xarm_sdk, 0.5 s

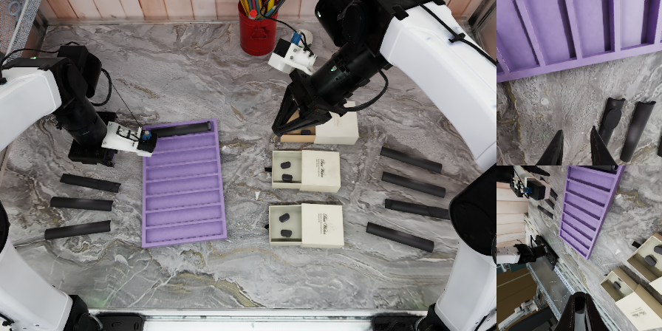R 315 -39 201, -27 66 -71, 29 -64 -71, 11. L 333 300 51, -3 0 -100, -100 7 3, 28. Camera 29 8 693, 40 1 -92, 0 -100 -1
right.set_servo_cartesian([314.9, -39.3, 201.2, -134.9, -1.0, 23.4])
right.set_gripper_position(98)
left.set_servo_cartesian([333.4, 299.6, 51.2, 178.1, -0.1, -93.7])
left.set_gripper_position(255)

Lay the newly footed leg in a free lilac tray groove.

right.set_servo_cartesian([314.9, -39.3, 201.3, -134.9, -1.0, 23.4])
right.set_gripper_position(0)
left.set_servo_cartesian([302.7, 332.2, 60.1, 179.6, -0.1, -100.2])
left.set_gripper_position(250)
